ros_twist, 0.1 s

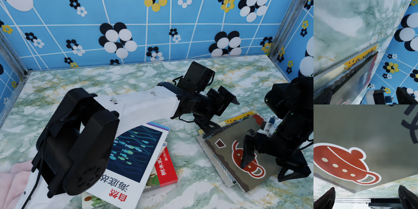R 196 -272 44, -24 23 -94, -39 -91 -12, 93. L 371 -227 64, 8 -81 -58, 34 -53 78, 93. Camera 21 3 542, 65 -2 -76, -7 -100 -3

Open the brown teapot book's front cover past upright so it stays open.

right_twist: {linear: {x: 0.005, y: 0.005, z: -0.024}, angular: {x: 0.00, y: 0.00, z: 0.00}}
right_gripper: {position: 0.093}
left_twist: {linear: {x: -0.003, y: -0.003, z: -0.019}, angular: {x: 0.00, y: 0.00, z: 0.00}}
left_gripper: {position: 0.093}
